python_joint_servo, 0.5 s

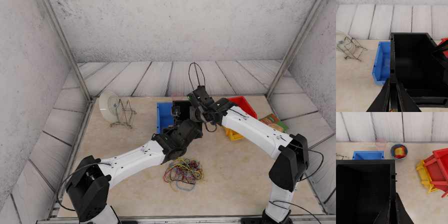R joints 39 107 101 -49 24 30, 416 -61 221, 66 1 -75, 1 -100 -1, 10. L joints -52 91 70 -23 -42 -34, 345 47 217, 86 -1 -50, 0 -100 1, 10. Camera -140 88 867, 66 -1 -75, -2 -100 0
right.servo_j([0.687, 1.867, 1.755, -0.853, 0.421, 0.532])
right.gripper.move(0.010)
left.servo_j([-0.910, 1.583, 1.214, -0.399, -0.741, -0.596])
left.gripper.move(0.010)

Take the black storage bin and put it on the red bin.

right.servo_j([0.689, 1.869, 1.760, -0.857, 0.422, 0.534])
right.gripper.move(0.000)
left.servo_j([-0.912, 1.584, 1.217, -0.402, -0.745, -0.596])
left.gripper.move(0.040)
